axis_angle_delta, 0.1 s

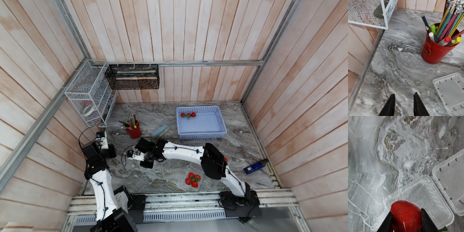R 193 224 84, 5 48 -87, 99 -10 1, 34. L 261 408 172, 80 13 -59, 16 -99 0, 26. Camera -125 51 900, 63 -2 -78, -3 -100 -1

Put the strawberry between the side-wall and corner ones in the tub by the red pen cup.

right position: -0.1 -0.1 -2.1; rotation: 0.14 -0.40 -0.90 0.1; gripper: 3.1
left rotation: -0.56 0.83 -0.02 0.1; gripper: 2.5
